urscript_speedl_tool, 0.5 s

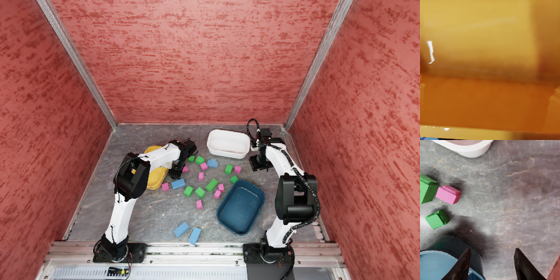R 244 791 467, 5 98 17, 97 -9 23, 50. L -187 882 482, -29 95 7, 20 -1 98, 51. Camera 906, 0 78 63, 100 0 0

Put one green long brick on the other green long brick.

speedl(in_tool([0.000, 0.000, 0.000, 0.00, 0.00, 0.00]), a=5) # right
rq_move(121) # right
speedl(in_tool([0.000, -0.001, 0.002, 0.00, 0.00, 0.00]), a=5) # left
rq_move(131) # left
